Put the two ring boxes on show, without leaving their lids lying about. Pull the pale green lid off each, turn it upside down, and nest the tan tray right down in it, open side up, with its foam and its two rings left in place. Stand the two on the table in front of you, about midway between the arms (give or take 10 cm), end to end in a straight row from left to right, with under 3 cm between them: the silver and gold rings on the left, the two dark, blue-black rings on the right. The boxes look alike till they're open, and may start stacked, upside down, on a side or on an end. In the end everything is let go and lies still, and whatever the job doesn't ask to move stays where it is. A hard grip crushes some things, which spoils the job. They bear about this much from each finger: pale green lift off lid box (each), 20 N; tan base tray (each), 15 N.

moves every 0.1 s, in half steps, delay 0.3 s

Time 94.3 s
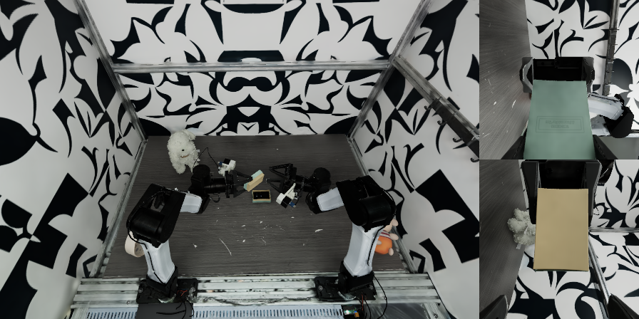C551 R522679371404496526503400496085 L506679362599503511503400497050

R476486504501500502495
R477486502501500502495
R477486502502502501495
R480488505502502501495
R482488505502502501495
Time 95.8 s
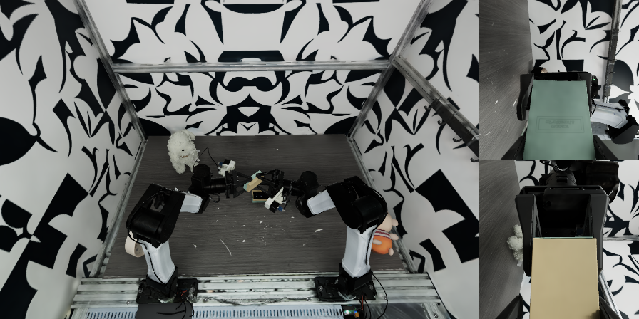C551 R510680366403495523505400500058 L506680362599504511504400499050

R498492501502500499495 L501496498
R498492501500500500495 L501496498
R498494499 L501496498
R498496499
hold
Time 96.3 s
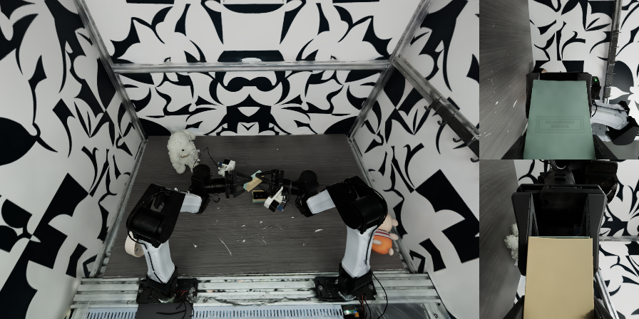C551 R510679366403495523505400498051 L506680363599504512504400499050

L501498498500500500532
L501498498500500500532
R502494501 L500502500498500499518
R505492504 L500510500
R505490504 L500512500493500502500
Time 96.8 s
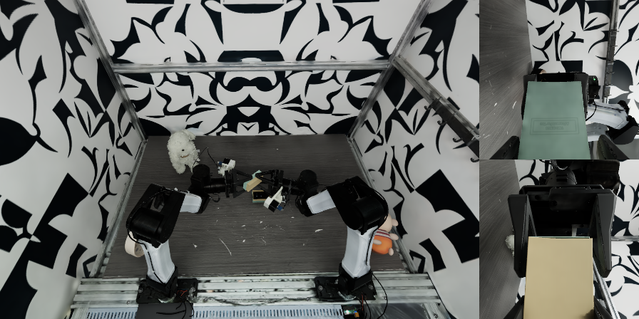C551 R510679366403496523504400499050 L506679363599503512503400497073

R505490504 L500514500491500502500
R505492504506506502500 L499514498491494502500
R504492501506512500500 L499514496494488500500
R504494499504522499500 L496516493494476498500
R507498498505530497500 L493510488497468497500
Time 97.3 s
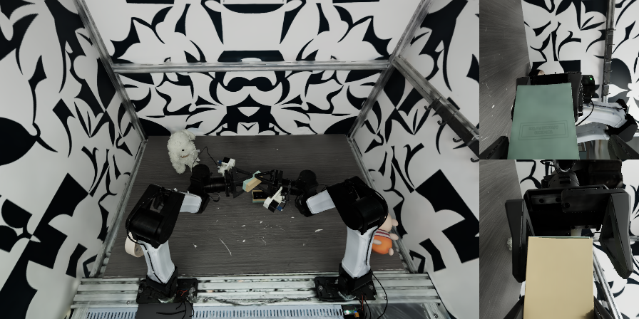C551 R509679366403496522504400500050 L506677363599502512502400495082

R504502495503534497500 L491500489502460494500
R504506499503538497500 L488492497504456493500
R508510502501540496500 L483492501504452493500
R509510505502542494500 L480494505504450493500
R510508507502532494500 L481494509504462493500
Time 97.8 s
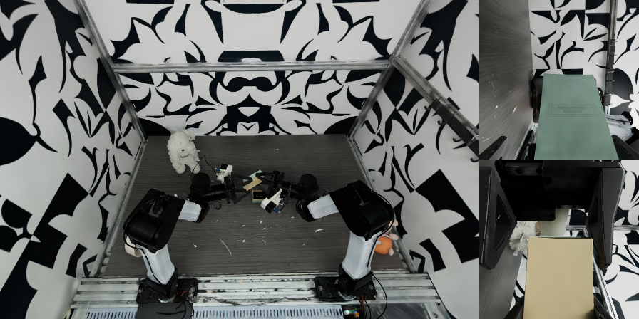C551 R510677365407495536504400497050 L506681359597502524503400498082

R510508507502532494500 L478492511504462493500
R512510508502534494500 L475494509502460492500
R508516502500528494500 L479498502502466494500
R508512500500524494500 L481496503502470494500
R510510503502522494500 L479494509502472494500
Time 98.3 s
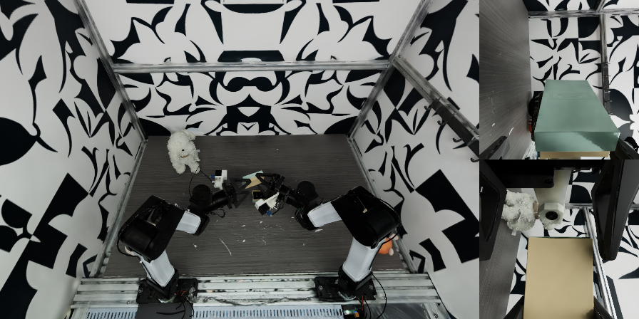C551 R510677366416495554503400496050 L504680358589499545501400496082

R508510500502516494500 L482496505502478494500
R505510497502510494500 L484496504501484496500
R505510497502506494500 L487498503501490496500
R504510495 L490500499499492498500
R500508494 L492502498
